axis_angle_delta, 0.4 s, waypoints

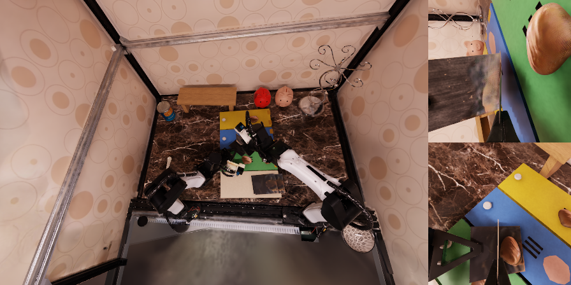R 333 -19 167, 48 48 -74, 71 -70 1, 2. L 311 25 89, 69 -63 -36, -26 25 -93, 2. Camera 0 0 962, 37 15 -92, 5 -99 -14

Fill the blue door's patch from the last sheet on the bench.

right position: 2.6 -2.7 -2.5; rotation: -0.26 0.67 0.70 1.8; gripper: 0.0
left position: 0.0 -0.1 0.3; rotation: -0.78 -0.53 -0.33 1.4; gripper: 0.0
